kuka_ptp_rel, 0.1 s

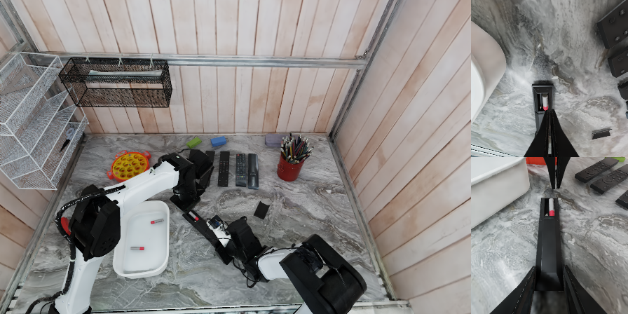R joints 39 93 24 28 -7 -7, 266 -58 20, 50 58 -64, 76 -65 0, 40. L joints -37 128 109 -68 -1 -87, 362 39 62, 6 -3 -100, 77 -63 6, 4. Camera -86 -97 879, 64 -1 -77, 2 -100 3

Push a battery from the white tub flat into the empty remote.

R: GRIP(27.5)
L: PTP_REL {A1 0.03, A2 0.53, A3 -0.36, A4 0.34, A5 0.10, A6 0.10}
